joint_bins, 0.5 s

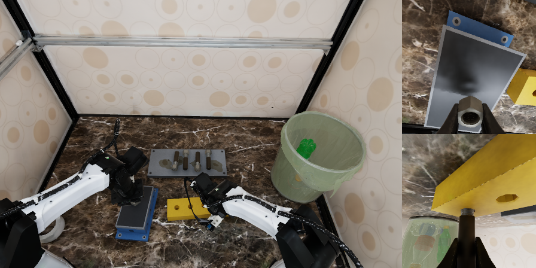R joints 42 89 54 -49 38 -101, 273 -196 85, 48 -39 -79, 62 78 -1, 20. L joints -30 91 69 -63 1 -45, 250 153 103, 6 -6 -100, 24 -97 8, 26. Camera -99 -63 881, 65 -2 -76, 1 -100 3

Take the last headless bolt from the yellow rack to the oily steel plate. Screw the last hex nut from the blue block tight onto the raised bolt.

127 119 146 109 123 126 39 144 115 118 151 163 117 53
